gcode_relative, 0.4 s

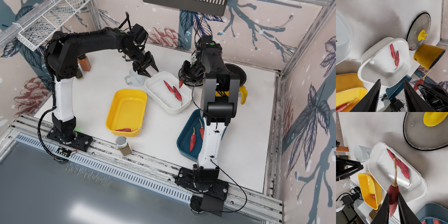R 385 -98 150, 9 53 -84, 15 -84 -51, 18. L 400 57 130, 16 -53 -83, 49 -69 53, 46. Camera -252 -246 842, 53 18 -83, 33 -94 0

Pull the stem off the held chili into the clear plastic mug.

T1 G91 G1 X-1.9 Y0.8 Z-1.8 A-0.1 B0.2 C-0.1 S15.8
T2 G91 G1 X4.9 Y-47.9 Z-3.6 A-13.0 B-11.5 C-7.0 S46.2
